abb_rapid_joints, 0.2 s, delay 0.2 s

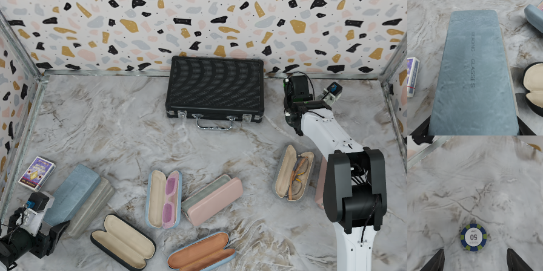R joints 8 137 107 -34 36 49, 554 -322 56, 44 -53 -73, -76 -65 2, 63. L joints 46 63 25 -30 48 67, 228 364 91, 71 -33 -63, -46 -88 -6, 66. Camera -12 -9 933, 50 2 -87, 3 -100 0
T_ROB_R: MoveAbsJ [8.1,137.0,106.5,-33.7,35.8,49.0], vmax, fine, tool0;
T_ROB_R: g_MoveTo 63.1;
T_ROB_L: MoveAbsJ [46.0,63.0,25.1,-30.5,47.7,67.0], vmax, fine, tool0;
T_ROB_L: g_MoveTo 65.8;

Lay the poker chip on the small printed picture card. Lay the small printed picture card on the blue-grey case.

T_ROB_R: g_MoveTo 64.0;
T_ROB_L: MoveAbsJ [46.0,64.8,23.2,-29.8,52.7,66.6], vmax, fine, tool0;
T_ROB_L: g_MoveTo 25.8;
